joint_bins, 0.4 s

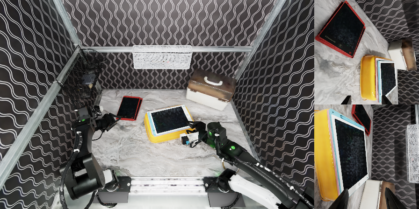R joints 37 49 35 -11 -1 -76, 253 -114 216, 72 55 -43, 48 6 88, 55. L joints 23 75 54 -42 49 -17, 311 303 184, 57 -56 -59, 18 -62 76, 49. Camera -119 58 882, 62 0 -78, 1 -100 0

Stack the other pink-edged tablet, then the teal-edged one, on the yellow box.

114 115 128 114 116 120 150 128 128 128 128 128 128 137
